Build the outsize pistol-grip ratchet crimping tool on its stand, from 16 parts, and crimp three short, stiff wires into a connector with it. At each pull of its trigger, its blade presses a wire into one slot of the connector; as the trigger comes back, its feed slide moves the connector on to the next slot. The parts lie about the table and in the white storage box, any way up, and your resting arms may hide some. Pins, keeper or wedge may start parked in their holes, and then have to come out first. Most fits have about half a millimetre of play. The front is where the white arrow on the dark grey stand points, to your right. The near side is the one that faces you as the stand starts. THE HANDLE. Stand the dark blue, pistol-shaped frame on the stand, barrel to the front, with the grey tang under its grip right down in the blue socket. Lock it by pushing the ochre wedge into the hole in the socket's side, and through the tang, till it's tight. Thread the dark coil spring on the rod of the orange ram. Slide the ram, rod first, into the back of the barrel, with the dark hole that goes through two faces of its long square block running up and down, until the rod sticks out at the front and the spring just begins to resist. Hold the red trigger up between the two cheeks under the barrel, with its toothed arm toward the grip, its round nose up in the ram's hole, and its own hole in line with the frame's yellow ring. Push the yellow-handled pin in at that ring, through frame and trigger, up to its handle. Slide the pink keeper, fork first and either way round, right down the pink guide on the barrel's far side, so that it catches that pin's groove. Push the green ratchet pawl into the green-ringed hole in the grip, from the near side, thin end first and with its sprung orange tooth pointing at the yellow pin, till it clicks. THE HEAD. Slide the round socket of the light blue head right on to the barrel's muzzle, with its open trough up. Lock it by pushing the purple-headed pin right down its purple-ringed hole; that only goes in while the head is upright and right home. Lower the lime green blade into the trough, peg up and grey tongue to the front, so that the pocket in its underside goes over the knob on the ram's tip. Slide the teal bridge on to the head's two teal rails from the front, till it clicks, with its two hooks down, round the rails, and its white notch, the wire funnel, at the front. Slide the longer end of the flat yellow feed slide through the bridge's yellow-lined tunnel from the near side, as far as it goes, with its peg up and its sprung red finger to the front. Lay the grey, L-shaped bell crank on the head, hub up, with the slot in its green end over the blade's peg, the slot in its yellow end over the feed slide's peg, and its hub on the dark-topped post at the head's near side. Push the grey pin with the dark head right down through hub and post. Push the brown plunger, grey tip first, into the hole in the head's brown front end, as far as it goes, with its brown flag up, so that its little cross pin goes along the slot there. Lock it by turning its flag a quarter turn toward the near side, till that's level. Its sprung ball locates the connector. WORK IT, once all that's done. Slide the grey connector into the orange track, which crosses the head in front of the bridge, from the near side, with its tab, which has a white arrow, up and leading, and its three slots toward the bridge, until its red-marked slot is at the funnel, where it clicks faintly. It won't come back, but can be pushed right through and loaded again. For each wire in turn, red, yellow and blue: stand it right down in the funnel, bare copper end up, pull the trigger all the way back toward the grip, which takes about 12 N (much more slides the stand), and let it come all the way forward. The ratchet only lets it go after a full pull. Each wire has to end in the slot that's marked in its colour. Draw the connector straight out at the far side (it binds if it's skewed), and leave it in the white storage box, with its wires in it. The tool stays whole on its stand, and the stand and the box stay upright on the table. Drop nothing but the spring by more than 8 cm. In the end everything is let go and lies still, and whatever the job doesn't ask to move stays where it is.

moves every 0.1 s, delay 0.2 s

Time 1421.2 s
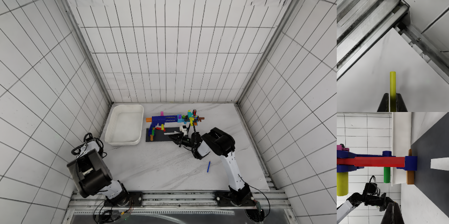C549 R499704370405505532506600503002 L395711311469590469430501571006

R490501459510488487505 L543484514504513488495
R493503465512489488505 L543484514504513488495
R496503470513491489500 L542484514504513488495
R498502478515493490500 L541483514504512488495
R499500484516494491500 L541483515504513488495
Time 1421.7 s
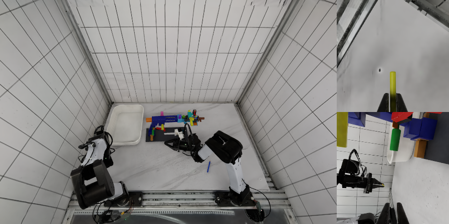C549 R495702356403514520517597518008 L411704320476595483446502584006

R500499490517495492500 L540484515504512489495
R501499492517496492500 L540484515504513489495
R501499491517495492500 L540484515504513489495
R500498491517495493500 L540483515505513489495
R500498491517496493505 L540483516505513489495
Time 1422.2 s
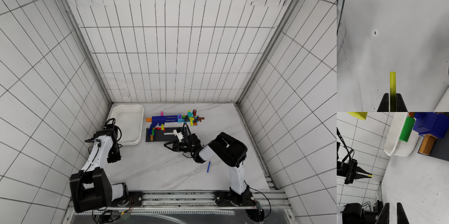C549 R494700353403518517523590538008 L425696328485599495464500593006

R500498490517496493505 L540483516505513489495
R500498491517496493500 L539483517505513490495
R501495493518496494500 L539483517505513490495
R501494494518497494500 L540484517504513489495
R501493495518497494500 L539486517503513489495
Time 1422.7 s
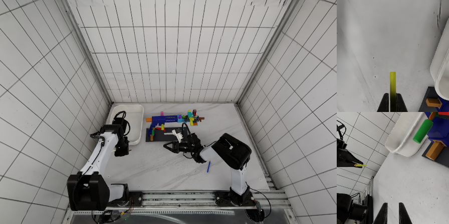C549 R494698351403519516525578557013 L440688336497600507483493598006

R500492495518497494500 L539487517503514490495
R500492495518497494500 L540487518503515490495
R500492495517498494500 L540486518504516490495
R500491496518498495507 L540486519505516490495
R500489496518498495507 L541486520505517490495
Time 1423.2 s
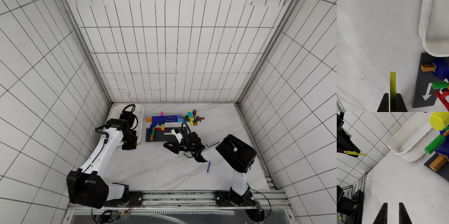C549 R494693350403519517525561576014 L456679343511598514500486599006

R500490496518498495500 L541485522506517490495
R500488496518498495500 L541485523506517490495
R499487497519498495500 L541484524506517490495
R499488497518499495500 L539485524506515491495
R499485497520499495506 L528491518505511494495
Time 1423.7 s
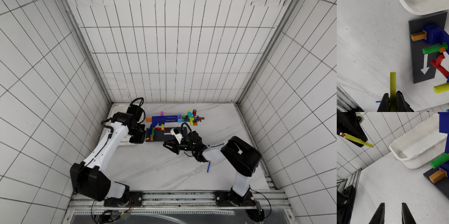C549 R494688349403518518524541588019 L469672350524595517516479596006

R499480498523499495506 L517498511503507496495
R499476498525499495500 L510502507502505498495
R499473499527499495500 L508503507501504498495
R498471500527500496500 L508503507501503498495
R498470500527500496500 L508503507501503498495
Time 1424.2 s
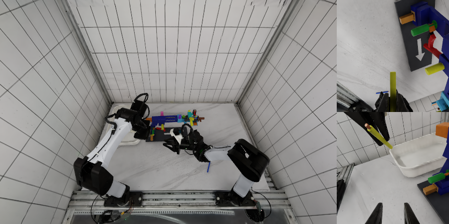C549 R494681349404517520523517596025 L473670352528594518521476595006

R498471500525501496500 L506502507502503498495
R499472500522501497500 L504500505
R499476500519501497500 L502500503
R496481501514502498500
R493485501510501498500
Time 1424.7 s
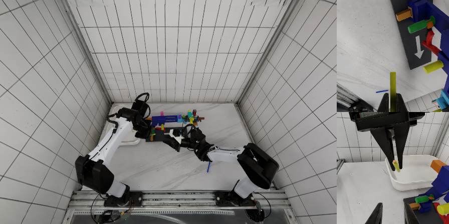C549 R494670349404511524523487597025 L475671354530594518523474594006

R492488501507501499500
R493489501505501499500 L499501499
R493490501504502499500 L499502499
R492491501504502499500 L499502499
R492491502503501499500 L499502499
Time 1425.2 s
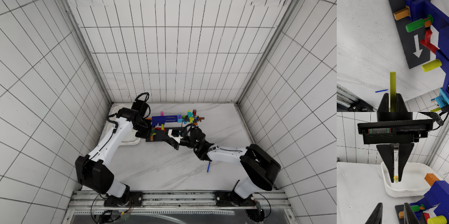C549 R492666349404509526523477595025 L475670354531593519523473594006

R495494502 L499502499
R496497502 L500501499
R498501501 L500501499
R498502501 L500501499
R498501501 L499501499
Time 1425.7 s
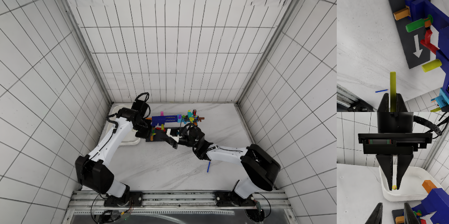C549 R490664349404507526523474594025 L475670354531593519523473594006

R498501501
R498501500
hold
hold
hold
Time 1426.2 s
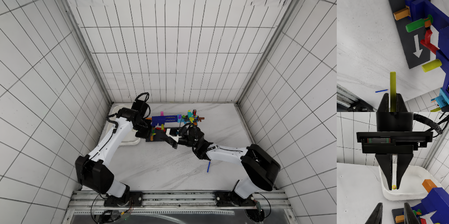C549 R490664349404509526523474594025 L475670354531593519523473594006

hold
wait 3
R493499503501501500500
R487499505
R483501506500502499500
R486508507499502497500
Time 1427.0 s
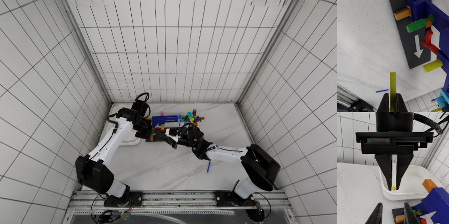C549 R488662350404508527524473593025 L475671354531593518523474594006

R490511506498502497500
R492511505498501497500
R491510505
R491510504
R490510504
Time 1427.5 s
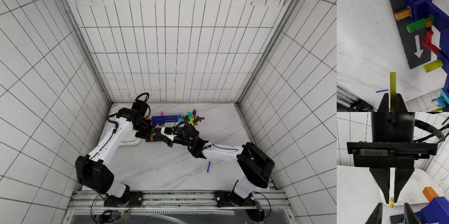C549 R483662351404509528525473593025 L475671354531593518523474594006

R492510503
R495509502
R498508502
R499508502
R499508502
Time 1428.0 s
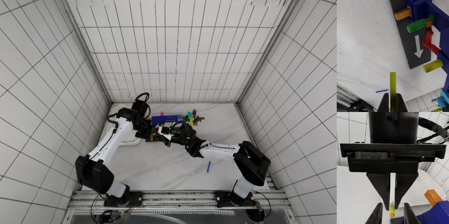C549 R481663352404509528524473593025 L475671354531593518523474594006

R499507502
R499507501
R499505501
R500502501
hold
hold
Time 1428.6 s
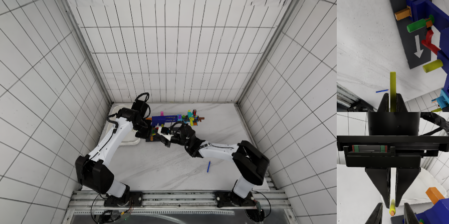C549 R481665352405511528524474593025 L475671354531593518523474594006

hold
R500500500500500501475
R500500500500500501475
R500499500501500500492
R500499500500500500495
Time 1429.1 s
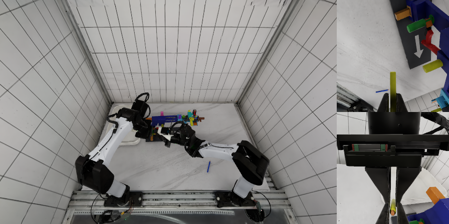C549 R480665352405511528524474593006 L475671354531593518523474594006

R500500500500500500495
R500499500500500501495
L500500500500500500516
L500500500500500500516
L500500500500500500513
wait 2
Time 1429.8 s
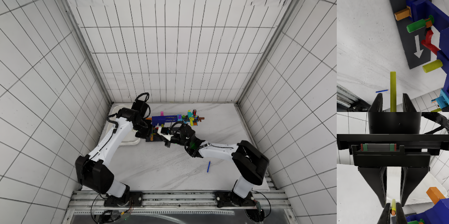C549 R480665352405511528524474593006 L475671354530593518523474594021

hold
L496492495498500501500
L491484490497500501500
L490473493499500501500
R501502500 L490466498502499500500
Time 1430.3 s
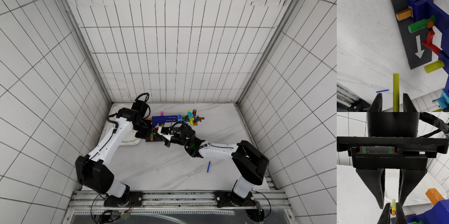C549 R480664352404510528524473593006 L474669352530594516524476594021

R501502500 L492475500
R501502500 L495488500
R501502500 L496497500
R501502500 L497497502
R501502500 L498496503
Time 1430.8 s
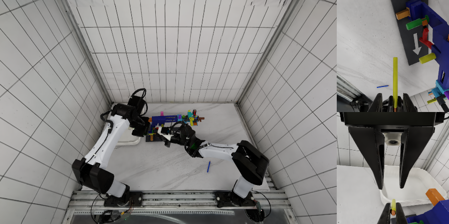C549 R480664352404510528524474593006 L473662351529594517523476594021

R501502500 L498495504
R501502500 L499496504
R501502500 L499497503
hold
hold
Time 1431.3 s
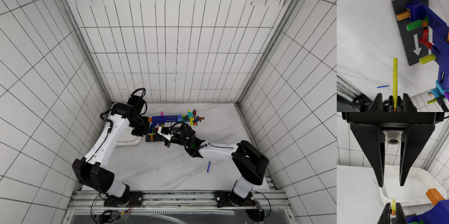C549 R480664352404510528524474593006 L472662352529594518523475594021

hold
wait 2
R514500496498503499495
R529500492496507499495
R541496489495510499495
R545485489494513500495
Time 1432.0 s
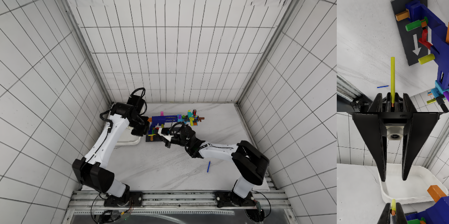C549 R483669350405514529525476594006 L472662352529594518523475594021

R545483492493516500495
R541492495491516498495
R542500496489517497495
R544504496488518495495
R543505495488517495495
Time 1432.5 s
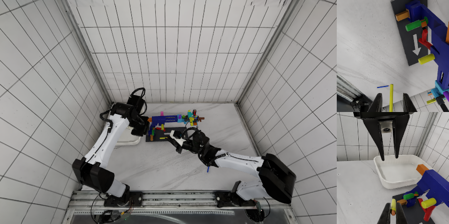C549 R502664345412518544542484589006 L472662352529594518523475594021

R545501496488518496495
R546501496487519496495
R541505497488518495495
R543503499487519495495
R546504501486521495495
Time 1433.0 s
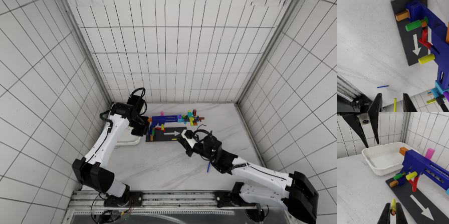C549 R518661343424526559560494580006 L472662352529594518523475594021

R537502502489518496495
R536493505490519498495
R537487508490521499495
R539483512489523499495
R540480514489524499495
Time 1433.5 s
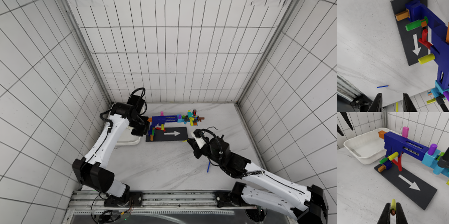C549 R531663344440539570576501565006 L472662352529594518523475594021

R537483517488525499495
R534488518487525498495
R530491522486525497495
R528492524486525497495
R525489527487525497495
